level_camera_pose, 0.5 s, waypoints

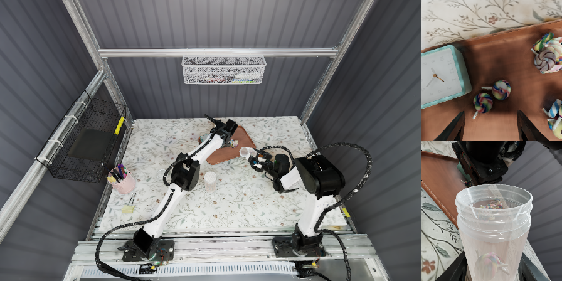R 214 796 548, -57 21 79, 45 -72 52, 54. L 42 836 656, -9 83 54, 99 1 15, 56. Camera 876, 0 78 63, 100 0 0
R554699387443521579545428552054 L511709414491583554599501515056

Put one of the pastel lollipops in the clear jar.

R554699387443521579546428552040 L511716415489583555598501517056
